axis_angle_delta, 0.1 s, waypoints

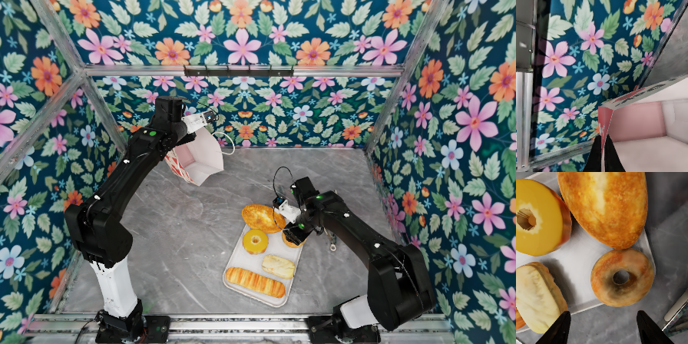R 265 -178 104, 16 18 -97, 74 -67 -1, 62. L 553 183 324, 87 -1 -49, -47 -32 -82, 3. Camera -117 -53 890, 63 0 -78, 0 -100 0

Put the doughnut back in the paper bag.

right position: 1.0 1.0 -1.0; rotation: 0.09 -0.41 0.91 0.7; gripper: 6.2
left position: 0.0 0.0 0.0; rotation: -0.39 0.09 -0.91 0.3; gripper: 0.0
